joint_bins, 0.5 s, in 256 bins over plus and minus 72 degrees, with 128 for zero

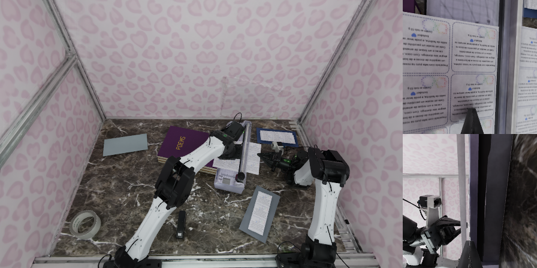R joints -13 140 55 84 -75 89, 449 -233 62, 45 89 -1, 0 -1 -100, 1. L joints -42 142 128 -48 3 -31, 437 -99 77, 31 -35 -88, -25 -92 28, 0. Camera -112 101 889, 65 -5 -76, -5 -100 3

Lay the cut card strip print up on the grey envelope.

123 60 89 50 147 82 0 128 120 128 131 128 128 0
